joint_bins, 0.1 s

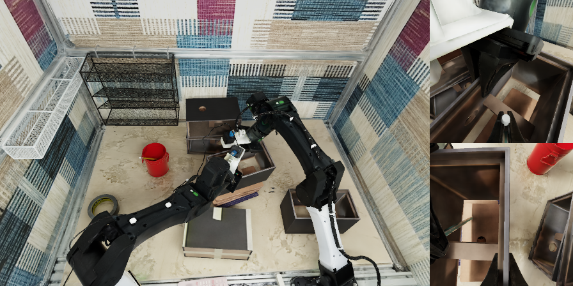R joints 22 134 146 -89 -31 -84, 411 -42 195, -3 56 -83, 95 28 15, 10. L joints -48 89 58 9 -9 2, 344 -32 209, 73 -57 -38, -64 -76 -9, 4. Camera -118 92 888, 64 -7 -77, -7 -100 3

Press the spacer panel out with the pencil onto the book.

128 129 129 127 128 128 0 128 128 128 130 127 128 0
